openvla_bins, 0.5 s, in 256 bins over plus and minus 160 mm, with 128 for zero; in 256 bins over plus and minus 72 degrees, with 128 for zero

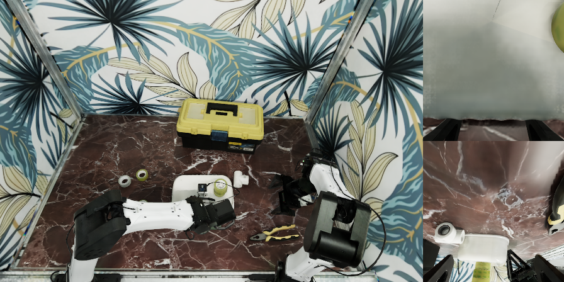R 220 209 862, -52 47 71, -3 82 -57, 89. L -31 272 867, -2 20 98, 100 -1 2, 75. Camera 883, 3 -62 -78

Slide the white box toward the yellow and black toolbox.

128 128 128 128 128 128 255 115 106 145 128 128 127 217
